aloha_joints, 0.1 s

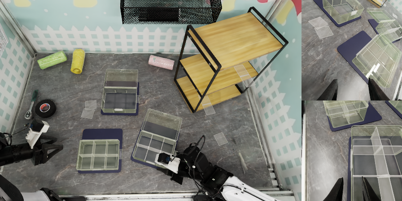R joints 43 57 10 6 -22 -18, 141 -82 49, 24 75 -62, 95 -30 0, 29. L joints 42 86 46 -68 53 88, 214 319 104, 40 -71 -58, -67 -65 34, 50. Camera -5 -3 863, 47 -5 -88, -2 -100 4
[0.727, 1.493, 0.796, -1.193, 0.926, 1.536, 0.53, 0.758, 0.997, 0.167, 0.101, -0.387, -0.322, 0.31]

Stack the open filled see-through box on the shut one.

[0.727, 1.493, 0.796, -1.193, 0.926, 1.536, 0.54, 0.758, 0.997, 0.167, 0.101, -0.389, -0.325, 0.30]
